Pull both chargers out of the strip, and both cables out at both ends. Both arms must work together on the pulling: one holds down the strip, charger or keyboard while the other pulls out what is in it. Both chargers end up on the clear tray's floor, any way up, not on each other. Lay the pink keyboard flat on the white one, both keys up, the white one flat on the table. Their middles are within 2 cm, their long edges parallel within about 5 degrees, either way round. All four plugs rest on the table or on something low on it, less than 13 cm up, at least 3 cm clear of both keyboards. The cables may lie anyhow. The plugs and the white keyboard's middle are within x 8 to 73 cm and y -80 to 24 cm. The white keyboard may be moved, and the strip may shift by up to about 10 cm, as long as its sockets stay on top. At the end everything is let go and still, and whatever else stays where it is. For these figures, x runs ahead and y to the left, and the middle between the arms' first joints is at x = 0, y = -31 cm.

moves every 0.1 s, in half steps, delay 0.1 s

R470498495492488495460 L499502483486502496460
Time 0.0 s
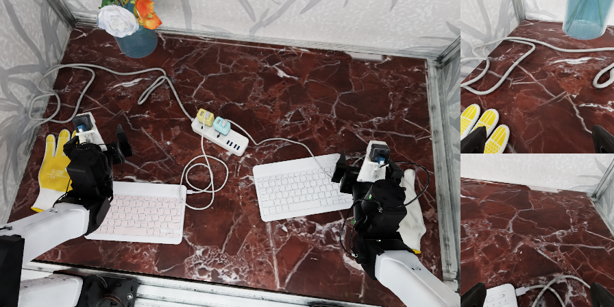C573 R584670300520542589598487484093 L418673319473542587596507526093

R439498487485478490460 L495504466474504493460
R437496488483476489460 L497500465472504492460
R430490486481474488471 L494502461466502490460
R428492487478472486480 L496512455457504489460
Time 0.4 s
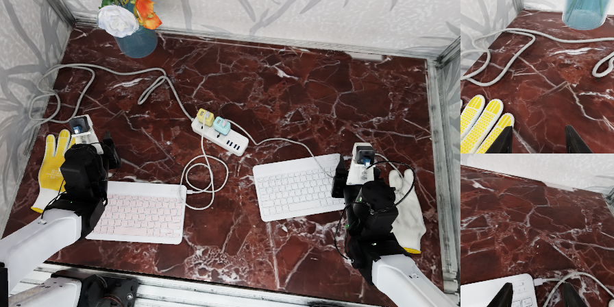C573 R576670298512546588599484495038 L418672315476550583597507524035

R435494487480474487495 L496514457462504490475
R433496486478474486500 L495512452460504489492
R431500482475472484500 L497516446455504488500
R437498484478474486500 L497510453462502490500
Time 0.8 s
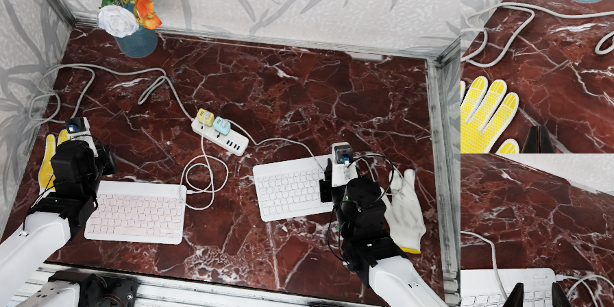C573 R565670297502554584597479511026 L417674309480565573598507521000

R433492483479472484500 L498504451461504487500
R430494479476472482500 L498506444458504488500
R435494482479474484500 L496502450463504488500
R434494481478474486500 L498500447462504490500
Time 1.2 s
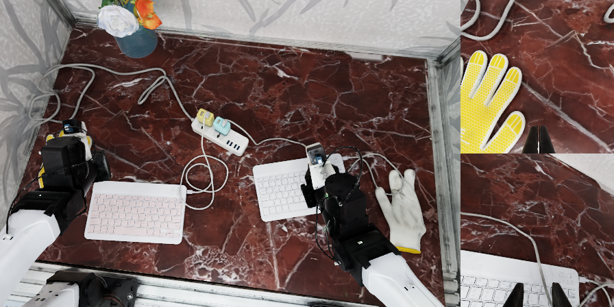C573 R551668294492563577591474531026 L416675302485580558598505519000

R434504477473474483500 L499500442458506488500
R442506480475476484500 L499498450463506491500
R434506477475472484500 L498498447462508490500
R435508472473470483500 L500504441457508489500
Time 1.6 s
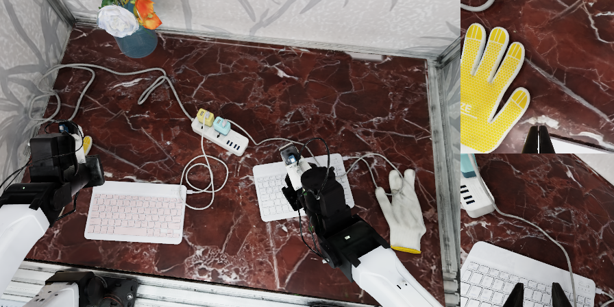C573 R542667293487570570586472543026 L415675297489588546598503518000

R440508476475474484500 L498504447462508490500
R432504476475472484500 L499504442459508490500
R432506473473470483500 L499502438455508488500
R441506477476472485500 L499500445462508490500
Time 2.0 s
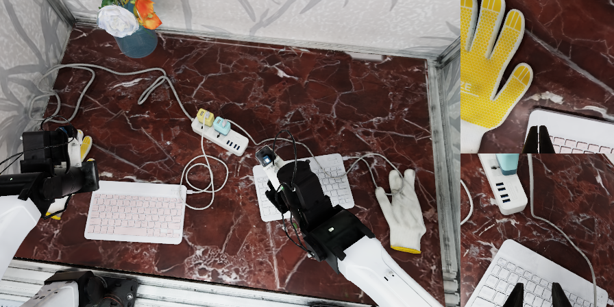C573 R529666290482579559575472560026 L414676289494596527599502515000

R437506472475470484500 L501498461472506492500
R434506470472470480500 L504498472483506494500
R439504473476472482500 L505496482489504495500
R437504469475470484500 L502494489494502498500
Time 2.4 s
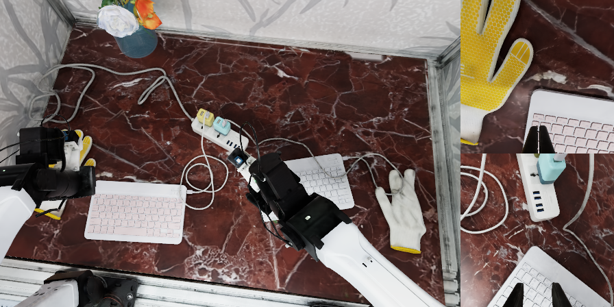C573 R517666288478585548564475573026 L414677285498598518599500513000

R439508466471468482500 L502492494
R446508470474472481500 L500492496
R438508467473470483500 L499492497
R439508461471468479500 L501496498
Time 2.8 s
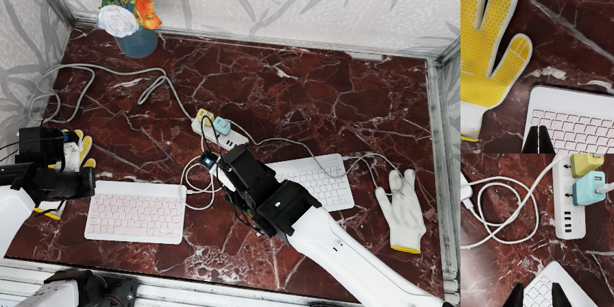C573 R507665286478590537551479583026 L414676285498599517599500512000

R449508465474472481500
R443512463472468480500
R445520460469466478500
R456518469473472483500
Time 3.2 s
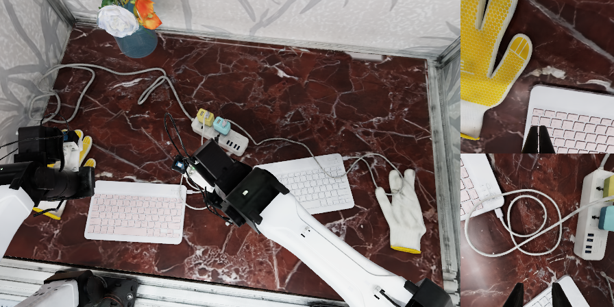C573 R496664285479594527539483590026 L414676284498599516599500512000

R455532467471470482500
R460538465471470479500
R453540473472470480500
R474534469476476482500
